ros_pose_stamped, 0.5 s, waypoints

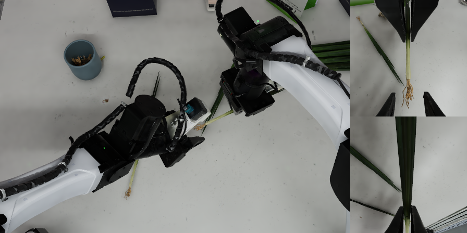R 324 -77 105, -10 15 -98, -86 -51 1, 7. L 268 14 100, 38 -67 -64, -86 -51 2, 40. Camera 12 -1 876, 35 7 -93, 4 -100 -6
right_pose: {position: {x: 0.3240, y: -0.0773, z: 0.1047}, orientation: {x: -0.864, y: 0.495, z: 0.080, w: 0.039}}
right_gripper: {position: 0.0068}
left_pose: {position: {x: 0.2679, y: 0.0139, z: 0.1002}, orientation: {x: 0.788, y: -0.448, z: 0.363, w: 0.216}}
left_gripper: {position: 0.0401}

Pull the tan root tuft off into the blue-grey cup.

right_pose: {position: {x: 0.3228, y: -0.0781, z: 0.1047}, orientation: {x: -0.864, y: 0.495, z: 0.081, w: 0.037}}
right_gripper: {position: 0.0054}
left_pose: {position: {x: 0.2759, y: 0.0059, z: 0.1149}, orientation: {x: 0.777, y: -0.442, z: 0.387, w: 0.224}}
left_gripper: {position: 0.0397}
